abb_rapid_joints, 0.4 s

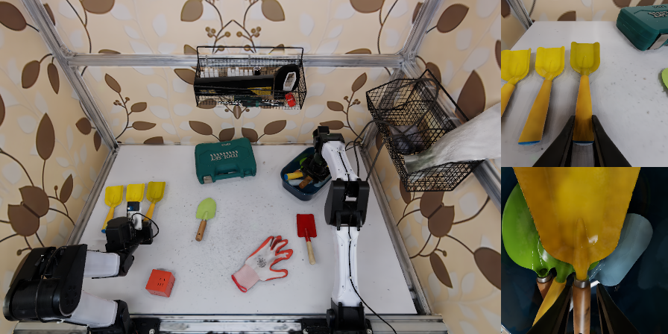R joints -1 147 137 -73 -5 43, 522 -294 38, 14 10 -99, -68 -71 -17, 35. L joints 3 85 14 36 3 2, 332 314 33, 83 -1 -56, -1 -100 0, 24. Camera -132 -63 889, 64 1 -76, 0 -100 -1
T_ROB_R: MoveAbsJ [-0.9,147.4,137.2,-73.2,-5.0,43.2], vmax, fine, tool0;
T_ROB_R: g_MoveTo 34.7;
T_ROB_L: MoveAbsJ [3.2,85.5,13.7,36.3,2.5,2.5], vmax, fine, tool0;
T_ROB_L: g_MoveTo 23.9;

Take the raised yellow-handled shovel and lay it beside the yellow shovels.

T_ROB_R: MoveAbsJ [-0.9,147.4,137.0,-73.1,-5.0,43.2], vmax, fine, tool0;
T_ROB_R: g_MoveTo 0.0;
T_ROB_L: g_MoveTo 46.5;
